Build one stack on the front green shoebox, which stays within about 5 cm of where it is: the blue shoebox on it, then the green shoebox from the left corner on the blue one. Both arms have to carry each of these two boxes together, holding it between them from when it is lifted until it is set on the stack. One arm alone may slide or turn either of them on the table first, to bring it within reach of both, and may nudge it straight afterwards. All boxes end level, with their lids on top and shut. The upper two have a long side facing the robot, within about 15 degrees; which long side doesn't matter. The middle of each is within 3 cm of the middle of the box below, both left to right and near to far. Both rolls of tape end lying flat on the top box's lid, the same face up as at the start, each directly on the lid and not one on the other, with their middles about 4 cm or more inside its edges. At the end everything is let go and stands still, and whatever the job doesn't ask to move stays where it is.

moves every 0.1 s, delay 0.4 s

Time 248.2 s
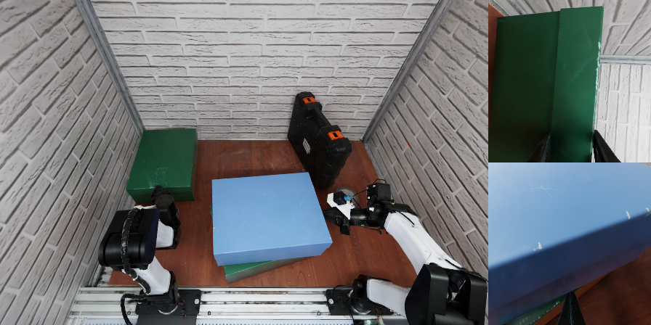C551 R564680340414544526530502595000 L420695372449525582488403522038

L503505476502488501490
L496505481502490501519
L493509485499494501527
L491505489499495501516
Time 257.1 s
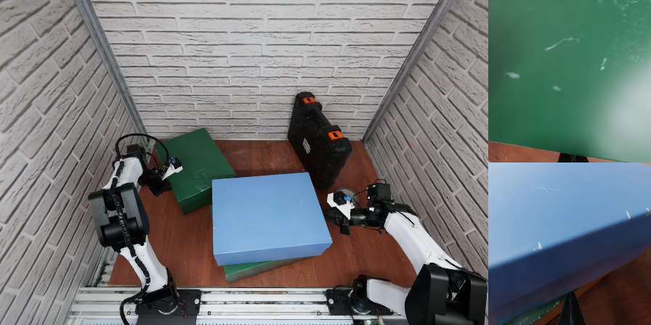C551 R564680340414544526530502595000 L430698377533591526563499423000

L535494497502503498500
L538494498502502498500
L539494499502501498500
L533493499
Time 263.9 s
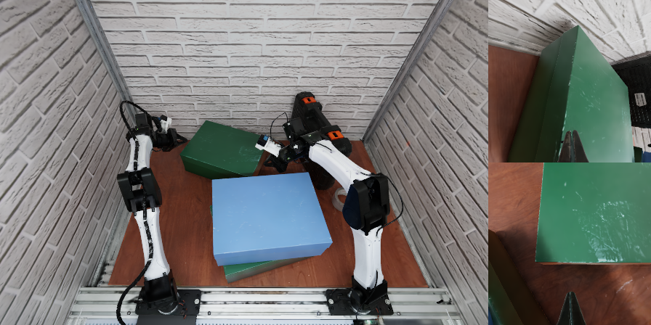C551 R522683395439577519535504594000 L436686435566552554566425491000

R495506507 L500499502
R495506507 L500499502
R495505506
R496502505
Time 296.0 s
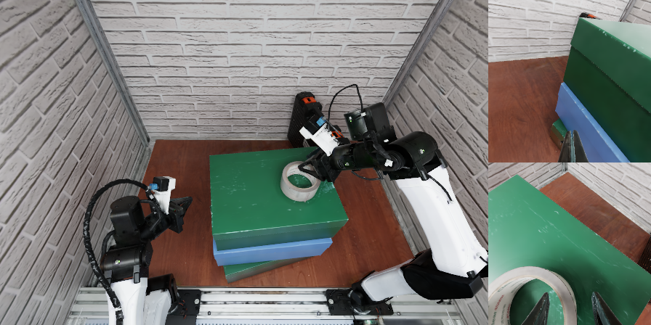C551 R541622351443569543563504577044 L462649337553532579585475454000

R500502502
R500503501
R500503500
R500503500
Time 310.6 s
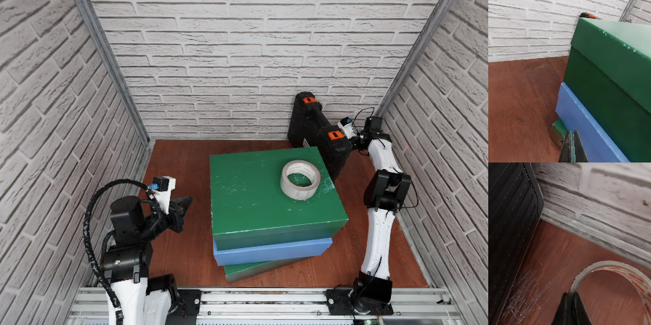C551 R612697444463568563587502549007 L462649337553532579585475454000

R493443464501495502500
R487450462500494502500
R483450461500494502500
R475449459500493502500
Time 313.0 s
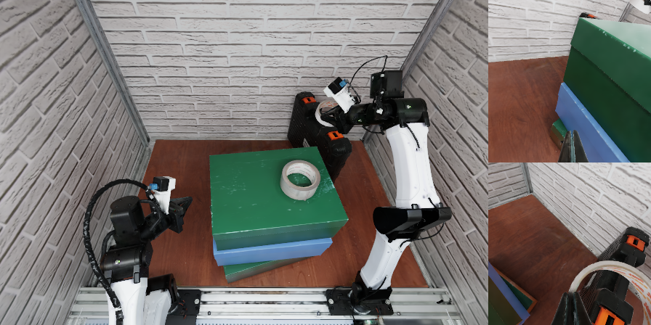C551 R562621396442557558564488576007 L462649337553532579585475454000

R475508482493497499500
R470507479494496499500
R474506481494497499500
R475503480495497500500
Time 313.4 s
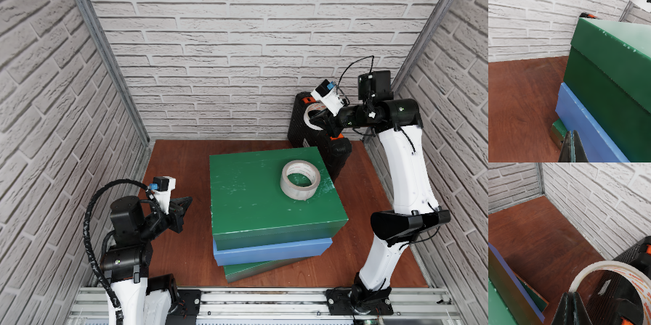C551 R551619389439558554559489580007 L462649337553532579585475454000

R476504479495497499500
R470504476495496499500
R476505481495497499500
R477505480495497499500
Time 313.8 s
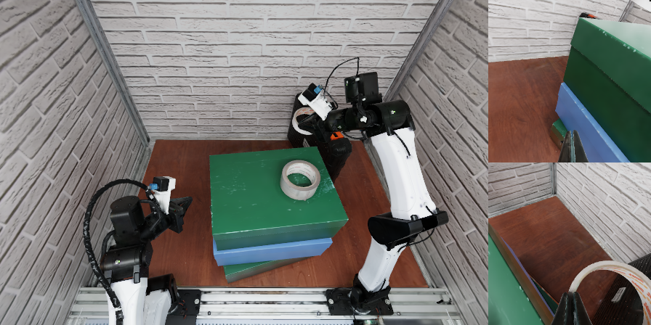C551 R542618383436559549554490583007 L462649337553532579585475454000

R477505479495497499500
R472503474496496499500
R478502478496497500500
R480502478496498499500
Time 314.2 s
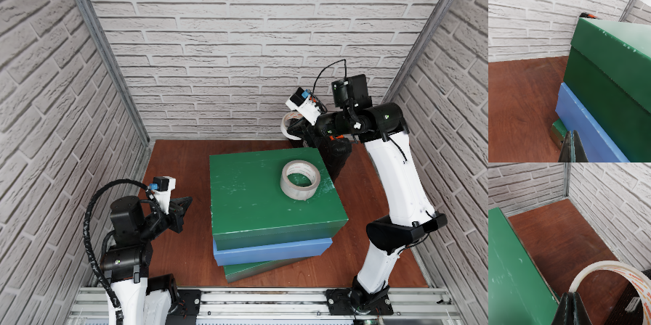C551 R532617375433560544549491587007 L462649337553532579585475454000

R479504477496498499500
R473505472496496498500
R479505478496497499500
R482505479496497498500
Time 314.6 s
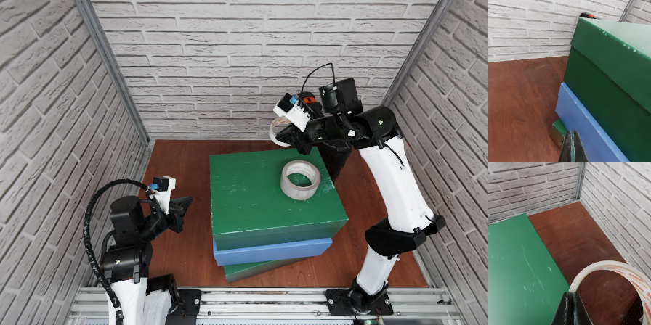C551 R523615367430559539543492590007 L462649337553532579585475454000

R482506477496498498500
R477505470496496498500
R482506476496497498500
R485508477496498497500
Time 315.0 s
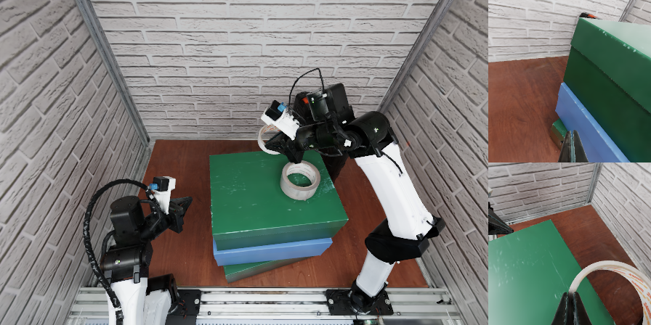C551 R515614358427560534537493593007 L462649337553532579585475454000

R485510475496498497500
R481511467495496496500
R485510475495497497500
R486511477495498496500
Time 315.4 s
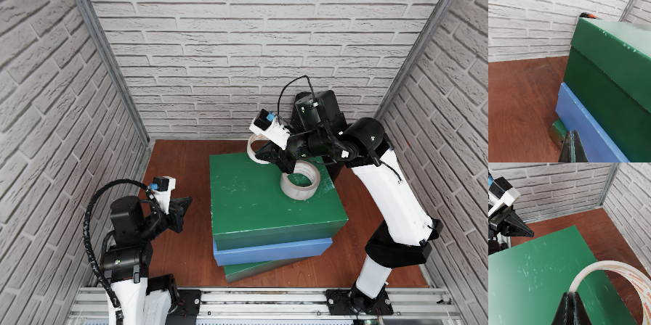C551 R508613348425560529531494595007 L462649337553532579585475454000

R487514475495498495500
R485515469494497494500
R488515475495497495500
R493518482495499494500
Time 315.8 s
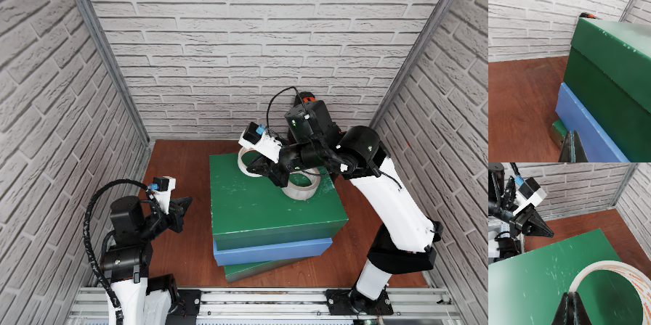C551 R503614337424561522525496597007 L462649337553532579585475454000

R495520487495500494500
R495521486496500495500
R494519488496500496500
R495513494498500497500
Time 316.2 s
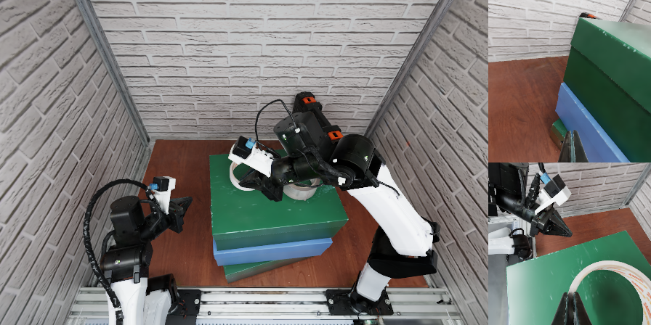C551 R499616327425564516519498598007 L462649337553532579585475454000

R493509501
R494512504
R494515504
R495514504
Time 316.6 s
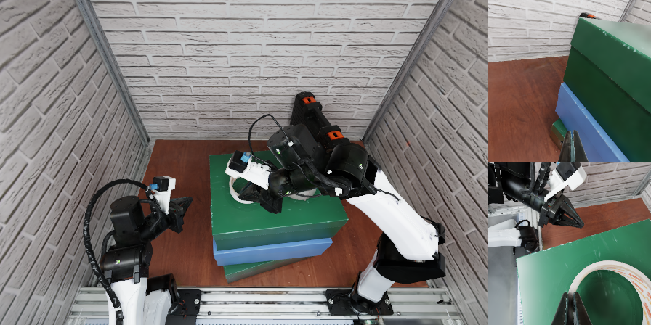C551 R498621322428568512517501599007 L462649337553532579585475454000

R494511504
R494510504
R493507504500501501538
R493505504500501501538
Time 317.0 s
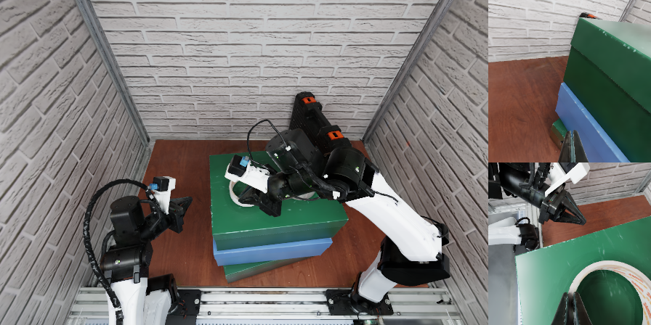C551 R499624322429569512517501599007 L462649337553532579585475454000

R494505504500501500523
R495506503
R495507503
R495507503
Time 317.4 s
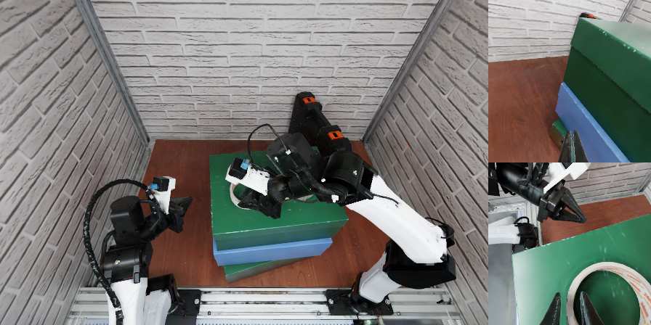C551 R498625322428568512517501598044 L462649337553532579585475454000

R496507503
R496507503
R496507502
R497507502
R497506502
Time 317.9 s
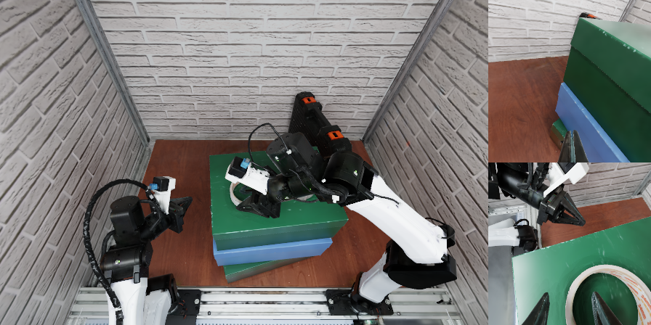C551 R498624322427567513518500598044 L462649337553532579585475454000

R497505501
R498503501
hold
hold
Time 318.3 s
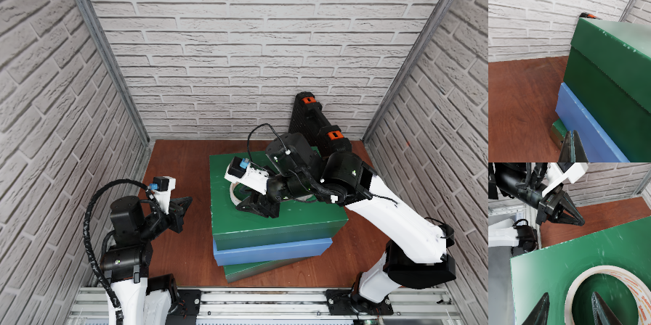C551 R498625322428568513518501598044 L462649337553532579585475454000

R501498499
R501498499
R501498499
R501498499
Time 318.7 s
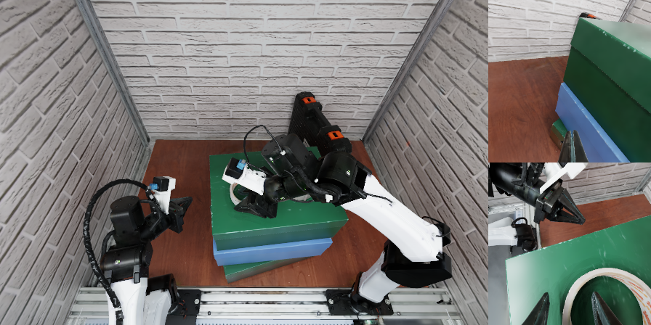C551 R497627323429569513518501598044 L462649337553532579585475454000

R501498499
R501498500
R501498500
hold
R501492500
R501486500
R501477500
R503476499
R516486506497506496500
R532499513495512493500
R533512512494511491500
R539505516496514494500
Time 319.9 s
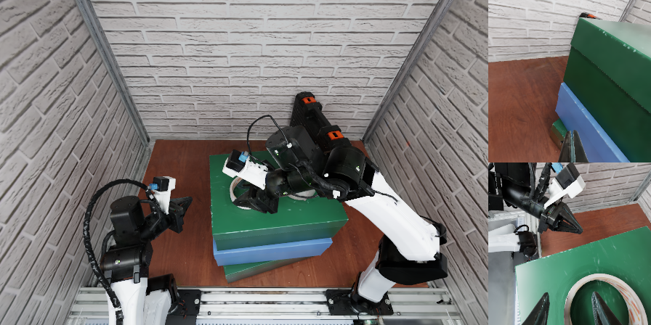C551 R495616323424563515518499598044 L462649337553532579585475454000

R542496517498516497500
R545492517499517499500
R548490518500518499500
R548494519499519499500
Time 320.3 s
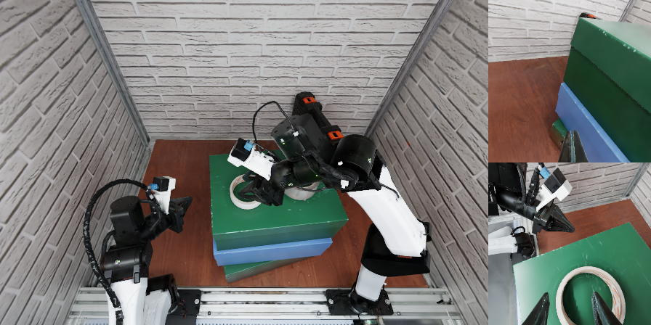C551 R501616327429568519527501596044 L462649337553532579585475454000

R543498518499518498500
R544500518498519498500
R545500518499519498500
R542500516499518498500
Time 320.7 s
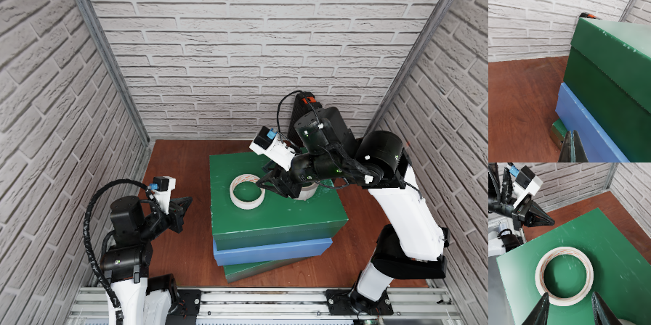C551 R514611333432567531543501590044 L462649337553532579585475454000

R544500515499518499500
R545499515499519499500
R541501513499517499500
R542500513499518499500
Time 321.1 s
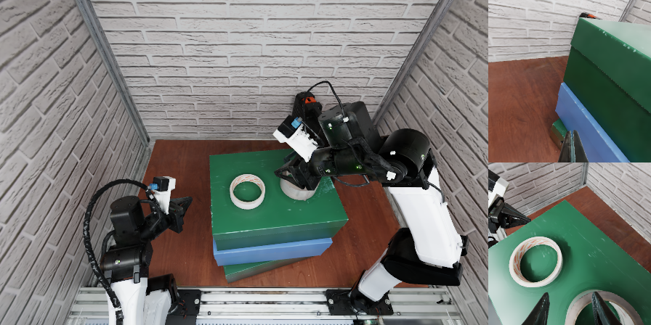C551 R526610339439567543559501581044 L462649337553532579585475454000

R544501513499519499500
R539502511499518499500
R540503510499518499500
R538503509500517499500
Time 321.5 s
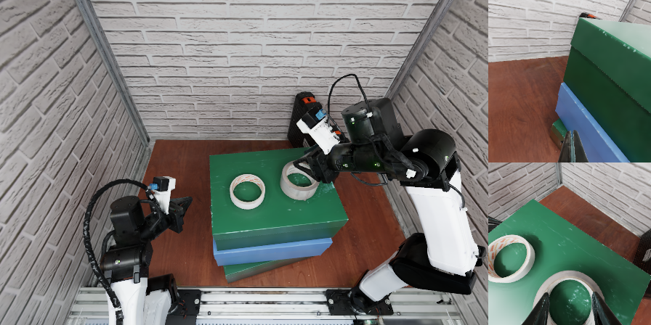C551 R538609343447566553572501570044 L462649337553532579585475454000

R539502510500517499500
R528501506500512499500
R523499505500511500500
R520501505500510500500
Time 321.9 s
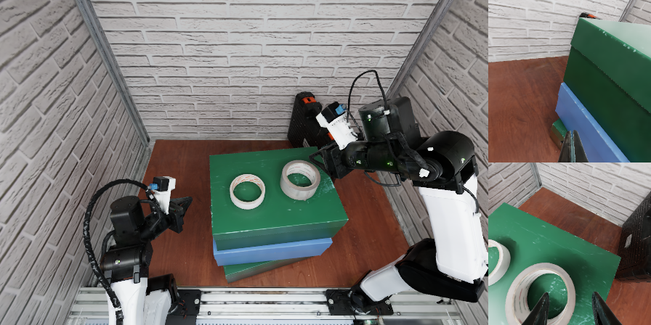C551 R549609348457566562583501556044 L462649337553532579585475454000

R521501504500510500500
R520501503500509499500
R518500502501507500500
R516500502501507500500
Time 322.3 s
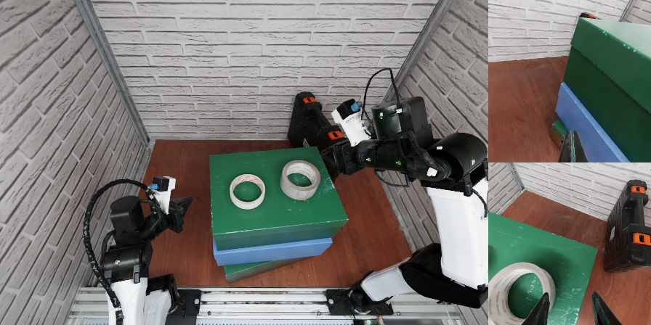C551 R556609350465566566589501546044 L462649337553532579585475454000

R516500502501507500500
R514498503501506500500
R513499504501506500500
R510499503501505500500
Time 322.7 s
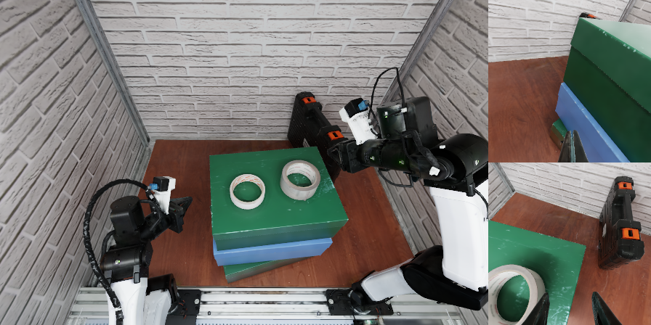C551 R560609351469567568592501540044 L462649337553532579585475454000

R507499502501503500500
R506499502
R506499501
R505499501
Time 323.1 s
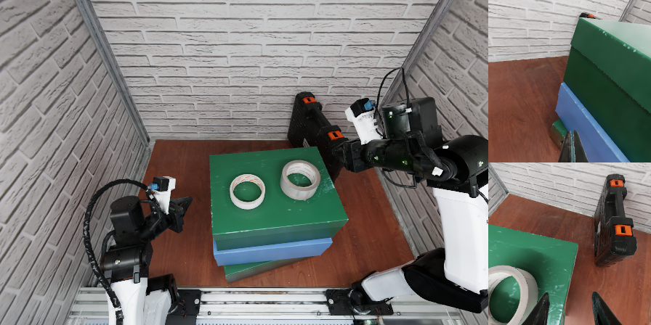C551 R563609351472566570593501536044 L462649337553532579585475454000

R505499501
R504499501
R502499501
hold
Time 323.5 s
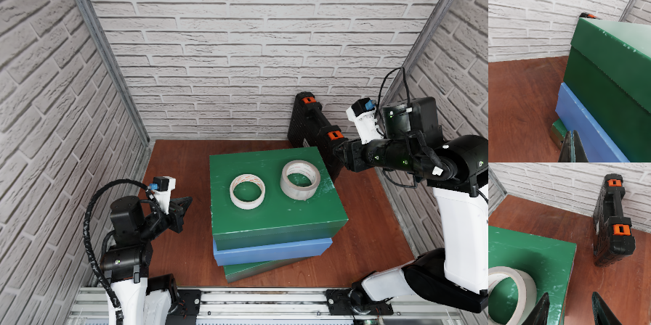C551 R563609352473566570593501536044 L462649337553532579585475454000

hold
hold
hold
hold
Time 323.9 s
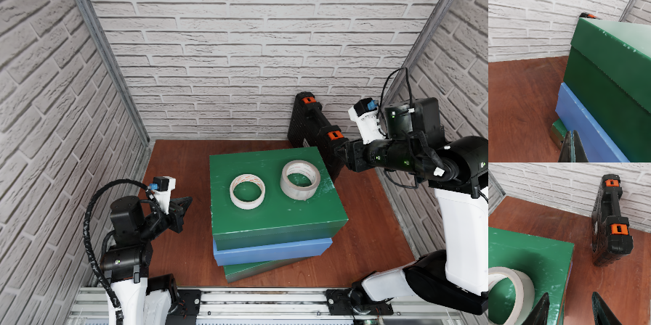C551 R564609352473566571594501535044 L462649337553532579585475454000

hold
hold
hold
hold
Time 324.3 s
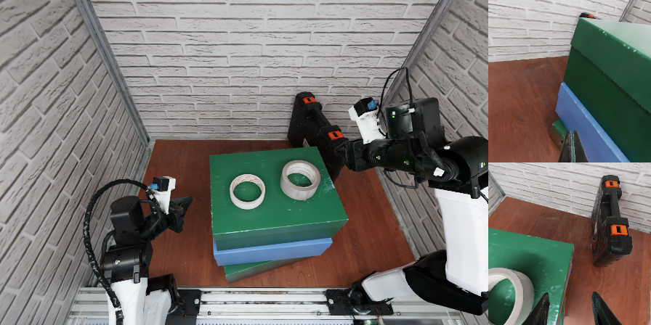C551 R564609352473565571594501534044 L462649337553532579585475454000

hold
hold
hold
hold
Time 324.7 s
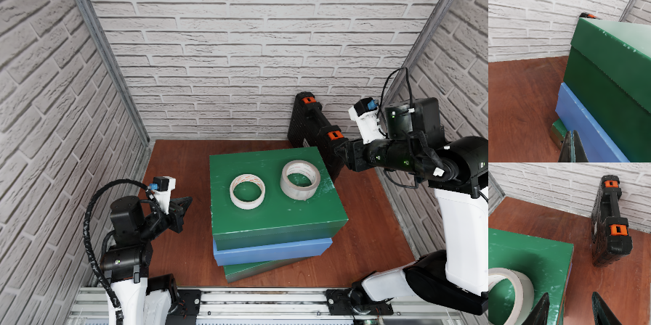C551 R564609352473565571594501534044 L462649337553532579585475454000

hold
hold
hold
hold
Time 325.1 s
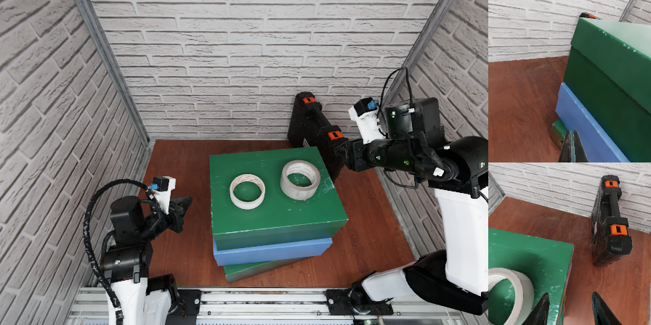C551 R564609352473565571594501534044 L462649337553532579585475454000

done
